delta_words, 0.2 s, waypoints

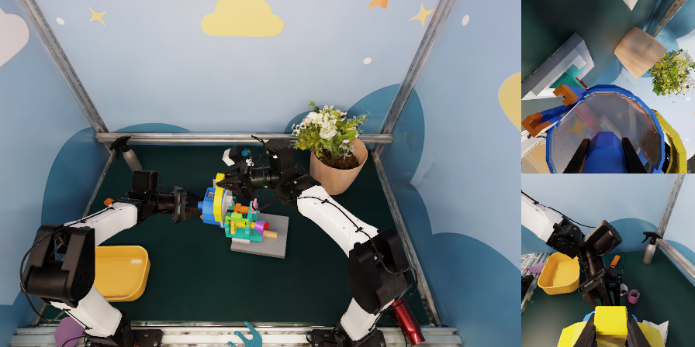R -102 602 468, -96 25 14, 14 -2 99, 26. L -181 747 481, 91 35 22, 10 -71 69, 30. Camera 898, 0 77 63, 100 0 0

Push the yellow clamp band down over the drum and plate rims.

R right 2 down 4 tipaway 0 close 26 L right 0 tipaway 0 close 30
